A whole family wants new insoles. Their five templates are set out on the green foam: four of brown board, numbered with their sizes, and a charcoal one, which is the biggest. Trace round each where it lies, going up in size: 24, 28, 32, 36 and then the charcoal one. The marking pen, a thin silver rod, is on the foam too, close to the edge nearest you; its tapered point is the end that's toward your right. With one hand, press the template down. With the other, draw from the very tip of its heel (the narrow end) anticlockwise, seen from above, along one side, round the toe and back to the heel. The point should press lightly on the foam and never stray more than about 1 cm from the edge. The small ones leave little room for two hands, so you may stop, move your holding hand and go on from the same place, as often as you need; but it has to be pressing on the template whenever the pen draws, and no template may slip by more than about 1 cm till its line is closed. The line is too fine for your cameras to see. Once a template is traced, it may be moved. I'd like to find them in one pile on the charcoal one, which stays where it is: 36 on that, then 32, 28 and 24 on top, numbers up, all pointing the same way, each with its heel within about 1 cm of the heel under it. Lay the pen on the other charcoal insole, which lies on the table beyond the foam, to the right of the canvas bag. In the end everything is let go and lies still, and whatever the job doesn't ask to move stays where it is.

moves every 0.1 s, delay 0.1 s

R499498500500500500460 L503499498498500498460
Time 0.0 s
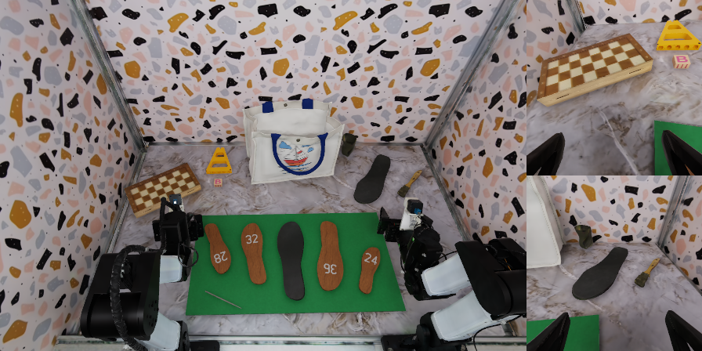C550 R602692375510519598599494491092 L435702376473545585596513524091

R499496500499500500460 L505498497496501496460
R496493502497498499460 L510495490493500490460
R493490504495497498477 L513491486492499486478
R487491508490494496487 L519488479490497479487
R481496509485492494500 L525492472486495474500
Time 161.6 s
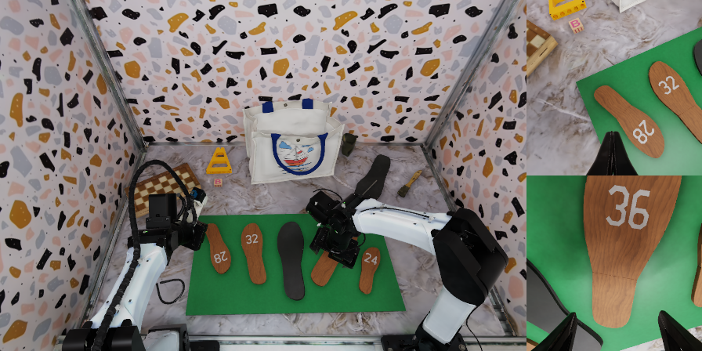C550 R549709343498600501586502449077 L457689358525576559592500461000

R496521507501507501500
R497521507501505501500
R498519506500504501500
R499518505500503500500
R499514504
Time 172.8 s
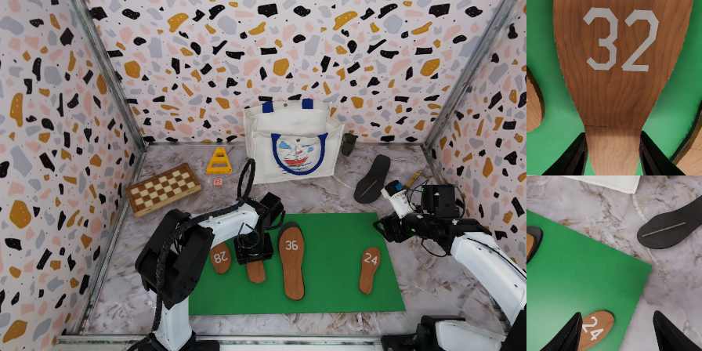C550 R587687363469576557589501546068 L495713344498600498598502521046

L544466485501507499490
L551477482501508498490
L552495483501508498490
L551506487501507498490
L537518489500505498490
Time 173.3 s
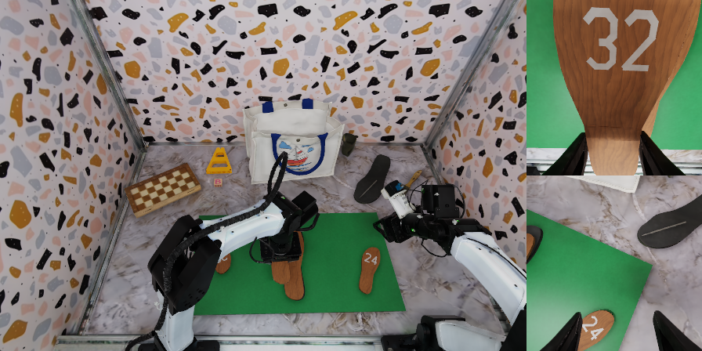C550 R587687363470576557589501546068 L516703337500600501600500506046

L528523492501504498490
L517523498
L509523500501500498490
L502519501500499499490
L501513501500499500490
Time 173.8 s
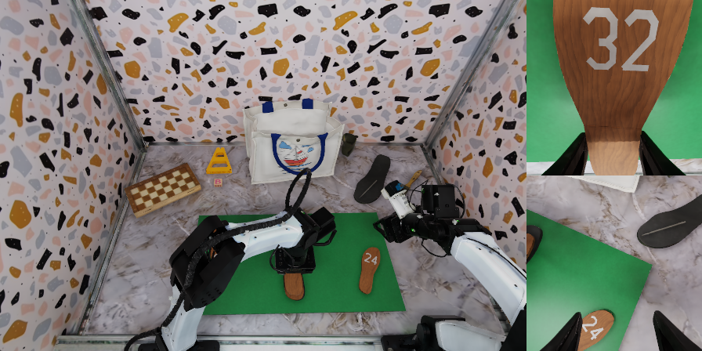C550 R587687363470576557589501546068 L522711335500600500600500502046

L502507501
L502504502
L501503501
L501503501
L501503501
L501503501
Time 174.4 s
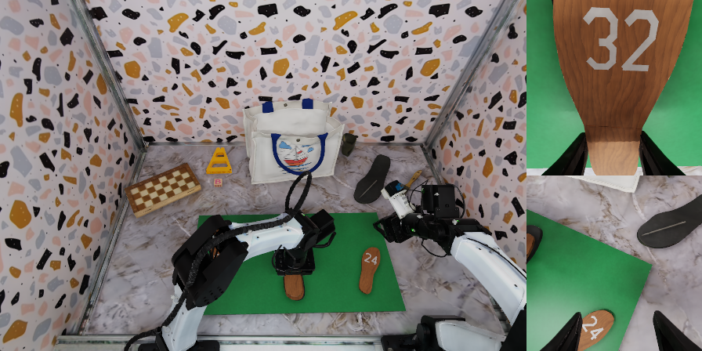C550 R587687363470576557589501546068 L522713335500600500600500503046

L500503500
L500502500
hold
hold
hold
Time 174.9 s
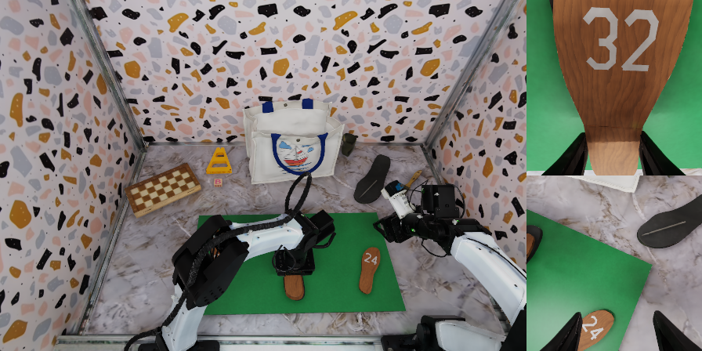C550 R587687363470576557589501546068 L522714335500600500600500503046

L500502500
L500504500
L500504500500500500517
L500503500500500500517
L500501500500500500516
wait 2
